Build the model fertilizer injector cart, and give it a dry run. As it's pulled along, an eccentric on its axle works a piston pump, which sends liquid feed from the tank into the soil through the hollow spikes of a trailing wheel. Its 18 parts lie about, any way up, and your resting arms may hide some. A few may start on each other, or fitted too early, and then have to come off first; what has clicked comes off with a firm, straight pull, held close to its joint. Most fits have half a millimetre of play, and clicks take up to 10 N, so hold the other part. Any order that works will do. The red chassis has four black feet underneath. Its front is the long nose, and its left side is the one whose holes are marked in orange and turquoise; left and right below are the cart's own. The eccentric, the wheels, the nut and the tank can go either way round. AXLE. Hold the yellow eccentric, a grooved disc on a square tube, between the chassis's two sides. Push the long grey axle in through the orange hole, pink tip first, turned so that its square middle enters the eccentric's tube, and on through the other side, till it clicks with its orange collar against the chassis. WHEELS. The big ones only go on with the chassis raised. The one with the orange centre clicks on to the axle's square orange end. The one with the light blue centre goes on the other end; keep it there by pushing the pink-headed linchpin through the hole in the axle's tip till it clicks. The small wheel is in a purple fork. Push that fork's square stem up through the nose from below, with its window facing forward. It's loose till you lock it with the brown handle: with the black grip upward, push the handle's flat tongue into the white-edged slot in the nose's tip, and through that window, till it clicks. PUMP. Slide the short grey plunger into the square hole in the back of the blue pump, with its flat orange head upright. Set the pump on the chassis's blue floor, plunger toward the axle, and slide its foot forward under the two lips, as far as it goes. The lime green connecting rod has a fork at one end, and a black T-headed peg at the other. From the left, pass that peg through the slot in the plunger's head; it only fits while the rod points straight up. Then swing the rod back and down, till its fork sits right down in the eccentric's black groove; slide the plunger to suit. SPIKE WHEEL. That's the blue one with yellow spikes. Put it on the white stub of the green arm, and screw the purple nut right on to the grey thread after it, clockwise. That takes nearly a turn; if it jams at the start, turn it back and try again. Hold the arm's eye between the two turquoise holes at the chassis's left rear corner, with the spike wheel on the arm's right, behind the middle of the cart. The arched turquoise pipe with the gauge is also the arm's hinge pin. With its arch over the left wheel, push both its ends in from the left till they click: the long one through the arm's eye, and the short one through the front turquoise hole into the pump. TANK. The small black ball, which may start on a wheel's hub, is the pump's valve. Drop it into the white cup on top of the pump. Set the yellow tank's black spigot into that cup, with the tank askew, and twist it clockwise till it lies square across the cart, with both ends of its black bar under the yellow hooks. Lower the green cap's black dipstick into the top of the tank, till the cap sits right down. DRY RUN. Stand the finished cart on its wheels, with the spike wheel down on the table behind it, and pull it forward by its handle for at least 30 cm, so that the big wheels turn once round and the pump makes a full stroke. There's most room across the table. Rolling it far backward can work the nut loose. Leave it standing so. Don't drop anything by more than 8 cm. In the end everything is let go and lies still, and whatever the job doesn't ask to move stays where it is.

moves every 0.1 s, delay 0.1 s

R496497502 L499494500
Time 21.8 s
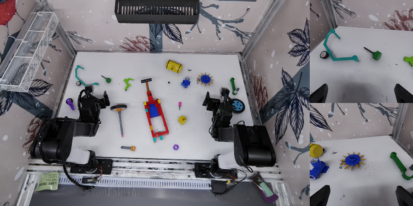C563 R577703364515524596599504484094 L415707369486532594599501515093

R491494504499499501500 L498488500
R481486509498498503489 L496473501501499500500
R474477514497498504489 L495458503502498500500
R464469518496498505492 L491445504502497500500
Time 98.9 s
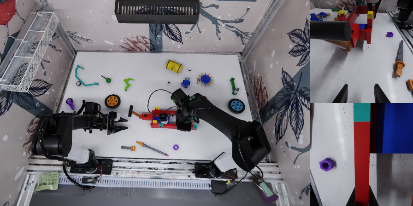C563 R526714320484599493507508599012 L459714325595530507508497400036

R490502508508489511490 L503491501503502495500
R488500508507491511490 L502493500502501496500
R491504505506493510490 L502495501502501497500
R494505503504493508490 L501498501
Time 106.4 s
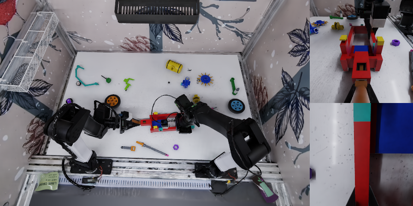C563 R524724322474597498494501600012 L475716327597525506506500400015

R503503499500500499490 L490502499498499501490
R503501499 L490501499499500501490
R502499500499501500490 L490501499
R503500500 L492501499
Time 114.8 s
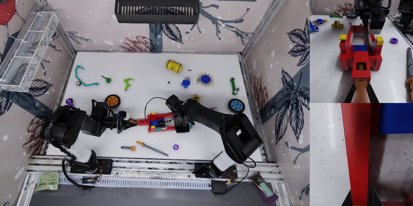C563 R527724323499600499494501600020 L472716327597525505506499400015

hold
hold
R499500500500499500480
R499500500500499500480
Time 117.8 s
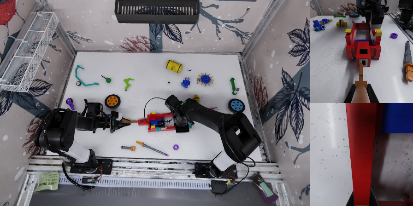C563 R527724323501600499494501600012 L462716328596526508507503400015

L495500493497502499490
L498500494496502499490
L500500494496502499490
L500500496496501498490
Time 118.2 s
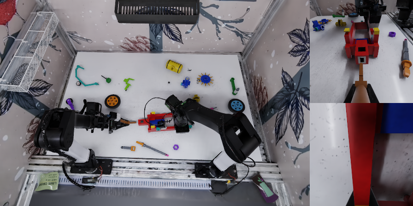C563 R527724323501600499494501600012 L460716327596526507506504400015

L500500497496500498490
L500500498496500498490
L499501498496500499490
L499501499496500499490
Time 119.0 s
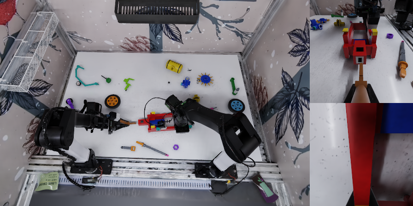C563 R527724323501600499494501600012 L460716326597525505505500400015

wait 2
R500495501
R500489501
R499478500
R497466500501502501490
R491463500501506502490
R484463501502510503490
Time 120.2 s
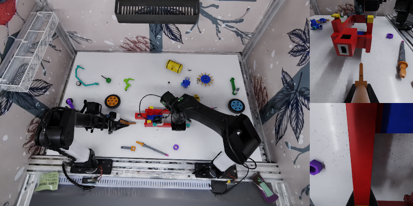C563 R522715322503600499509501600012 L460716327597525505505500400015

R475502501500521503490
R475500502502520504490
R475499504502517505490
R476499505503515506490
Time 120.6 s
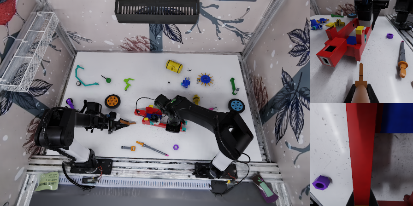C563 R518718321505600497527502596012 L460716327597525505505500400015

R476500506503513506490
R477500505503512506490
R479501505502509506490
R481501506502507506490
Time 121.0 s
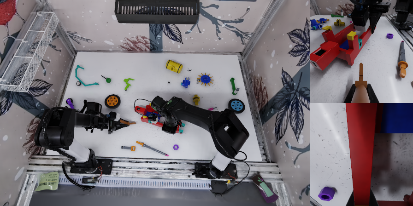C563 R515720321505600497537501593012 L460716327597525505505500400015

R483501507502504506490
R484502506502503506490
R485500505502501506490
R487501504502501505490
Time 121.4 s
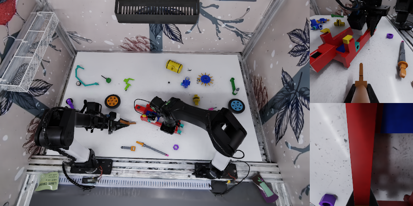C563 R514722322504600497541501591012 L460716327597525505505500400015

R488502503502501504490
R489503502501500504490
R490504502501500504490
R491503501501500504490
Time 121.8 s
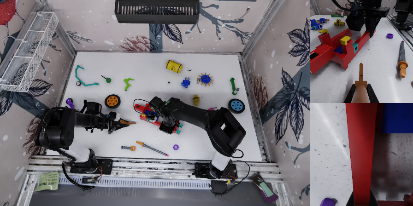C563 R513723322503600498541500591012 L460716327597525505505500400015

R492503501501500503490
R493502500500500503490
R493502500
R493502500
R493502500
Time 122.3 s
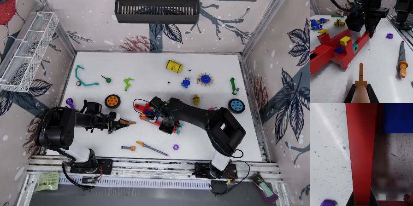C563 R512723322502600499541500591012 L460716327597525505505500400015

R494502500
R496500500
R497500499
R498499499
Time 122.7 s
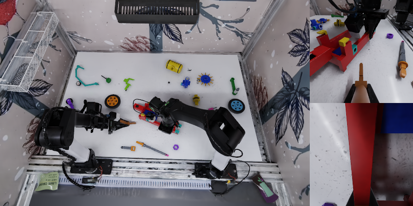C563 R511724323501600499541501591012 L460716327597525505505500400015

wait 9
R499499500500500501521
R499499500500500501521
R499499500500500500517
R504500501
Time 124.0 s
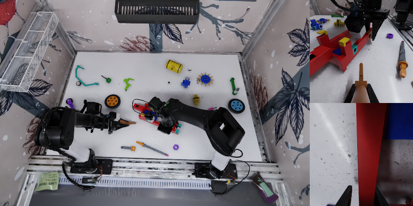C563 R509724322498600498541503591031 L460716327597525505505500400015

R506500502501501497500
R506500502501501497500
R506494502 L496498502500498500490
R506488502 L492496505500496500490
R505476502 L482492511500491500490
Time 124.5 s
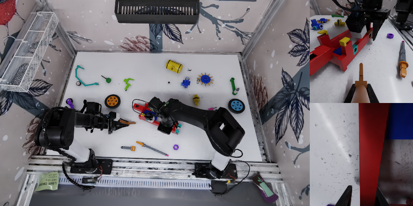C563 R510723322500600498541502591031 L459716328597525507507500400015

R503464503 L474487515501487500490
R503455503502500501500 L471481520501486501490
R506451502 L473477522501487501490
R511451504502500504500 L489476523499495501490
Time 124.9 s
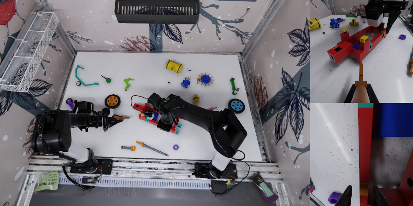C563 R509712323497600500541501591031 L450711335594525523523502403015

R515452506503499507500 L503477523498501502490
R516461506502498508500 L510483519496504502490
R514460507503497510491 L519485518495507503490
R510459507503496512491 L524488519494508503490
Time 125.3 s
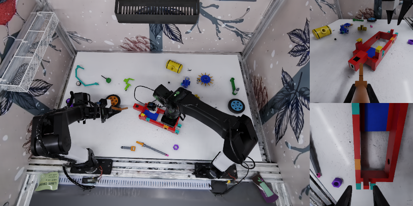C563 R513699326490599504542500591028 L452703343595525521520505402015

R509455509504496514495 L529487522494510504490
R506465506503496511500 L521492515494507504490
R505466505503495511500 L523494514494506504490
R505466505503495512500 L528497512494507505490
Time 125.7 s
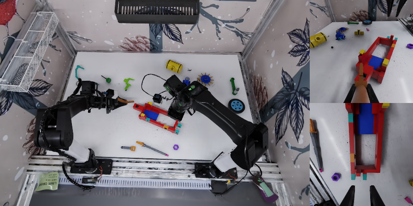C563 R516688329479597509541501591023 L459698350596527511510505401015

R506460507504495514500 L536495515494509505490
R505464507504496512500 L528495513496507504490
R504467506504495513500 L529497511496506504490
R504472505504495513500 L532500509496506505490
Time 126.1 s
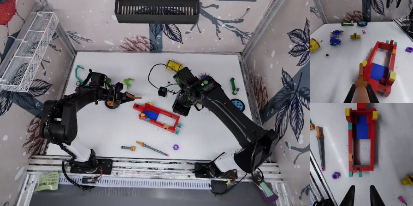C563 R518678332469594512540501592023 L470695355596529501500504400015

R506471506504495515500 L541501511496508505490
R504474506505496513500 L533501509497506505490
R502476507506495514500 L532502507498505505490
R502481507506494515500 L534504505498506505490
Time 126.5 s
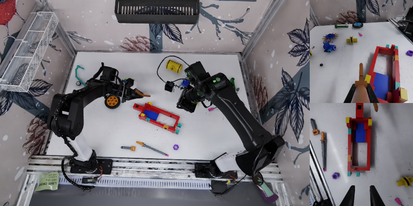C563 R522673334459590514539503592023 L481694357595531492490504401015

R503482510507494517500 L541505506498507505490
R502486510507495514500 L535505504498506504490
R500494509507494515500 L535506501498505504490
R500500510507494516500 L536507500498505504490
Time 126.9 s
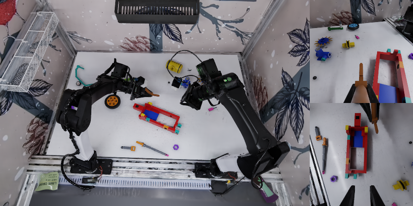C563 R525670337449584517537504593023 L493694358593533484481503402015

R502503512507494517500 L542507500499506504490
R500498512508495515500 L536506499500505504490
R498502512510494516500 L535509497500504504490
R499508512510494517500 L536512498500502503490
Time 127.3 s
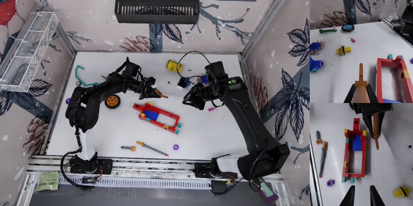C563 R528674339439577519536506593023 L505696356591534476474503404015

R501514513510494518500 L541515498500502503490
R500506513510495514500 L533512498501501503490
R499510515512495515500 L529512499
R500517516513495517500 L526512502503498501490
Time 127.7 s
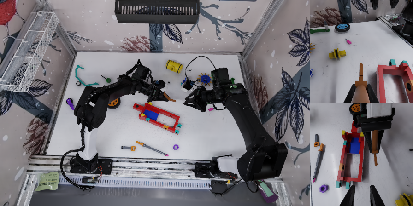C563 R530680342430568521534506594023 L515700353589536472470500405015

R503526516511495519500 L528515502503498500490
R505526518512495519500 L521513502
R502521519513494518500 L515508501
R501518517513494517500 L508503503
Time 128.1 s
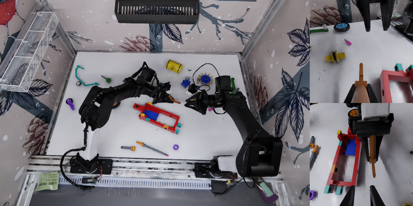C563 R533693345421557523533507594023 L520703353589536472470501405015

R500513514512495515500 L505502504
R499505511511496511500 L504503503
R500503508510496510500 L503503503
R500503507508497509500 L503503501
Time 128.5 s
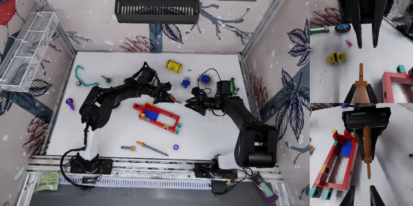C563 R534697348416547525530503595023 L521703354590536474471502404015

R501507506506497508500 L503503500
R501508504505497507500 L502503499
R501506504505497507500 L501503499
R501506503504498507500 L500502499
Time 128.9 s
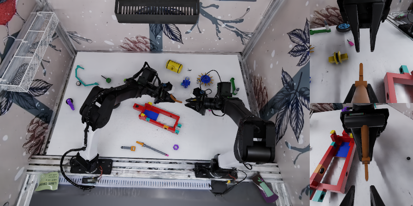C563 R535700349413542526529501596023 L521704354590537475472503404015

R501506502504498507500
R501505501503498506500
R501502501503498505500
R500500500503498504500
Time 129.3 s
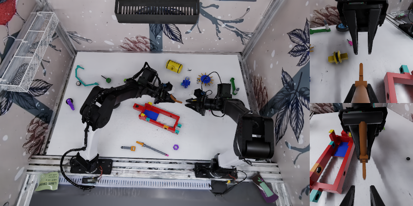C563 R535702350412539526529501596023 L521704354590537475472503404015

R500500499502498504500
R500500499502499504500
R500500498501499503500
hold
